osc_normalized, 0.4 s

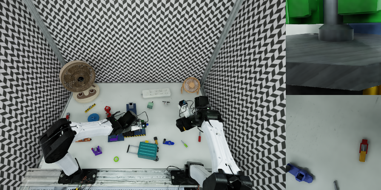R 250 -288 184, 38 19 -91, 42 -91 -1, 92. L 281 25 73, 48 -22 -85, -88 -9 -47, 72. Camera -114 -60 871, 64 1 -77, 1 -100 -1

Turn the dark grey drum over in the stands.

[0.000, 0.000, 0.000, 0.000, 0.000, 0.000, -1.00, 0.004, -0.001, 0.003, -0.047, 0.412, -0.024, -0.43]
